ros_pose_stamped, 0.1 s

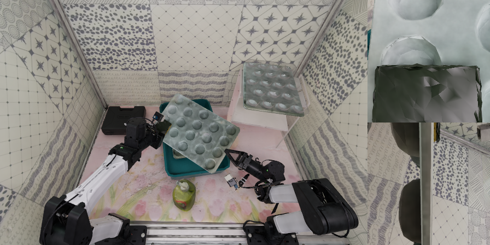R 278 -135 206, 55 83 13, -39 12 91, 4. L 374 161 231, 79 -38 -48, -51 -84 -17, 51. Camera -119 55 884, 64 0 -77, 0 -100 0
right_pose: {position: {x: 0.2776, y: -0.1350, z: 0.2065}, orientation: {x: 0.060, y: 0.659, z: 0.660, w: 0.357}}
right_gripper: {position: 0.0036}
left_pose: {position: {x: 0.3742, y: 0.1614, z: 0.2310}, orientation: {x: 0.817, y: -0.271, z: 0.504, w: 0.066}}
left_gripper: {position: 0.0510}

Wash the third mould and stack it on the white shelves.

right_pose: {position: {x: 0.2778, y: -0.1354, z: 0.2150}, orientation: {x: 0.050, y: 0.649, z: 0.664, w: 0.368}}
right_gripper: {position: 0.0000}
left_pose: {position: {x: 0.3487, y: 0.1259, z: 0.2205}, orientation: {x: 0.820, y: -0.275, z: 0.497, w: 0.071}}
left_gripper: {position: 0.0466}
